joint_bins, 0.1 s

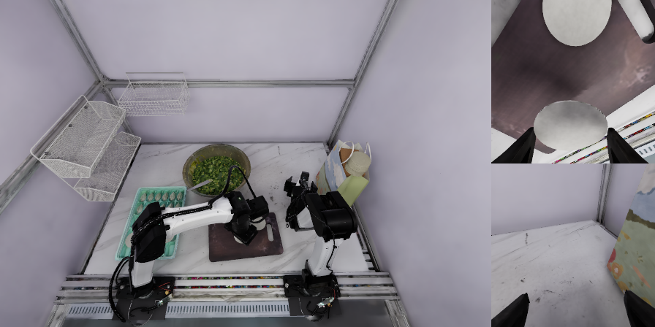R joints 6 105 24 68 25 4, 412 -328 83, 92 -33 -19, -33 -94 2, 93. L joints -65 114 95 -69 0 -25, 161 -47 81, 0 -2 -100, -64 -77 1, 65. Camera -131 -60 876, 64 -1 -77, -1 -100 0

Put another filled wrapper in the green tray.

128 128 128 128 128 128 255 133 119 123 125 128 130 171
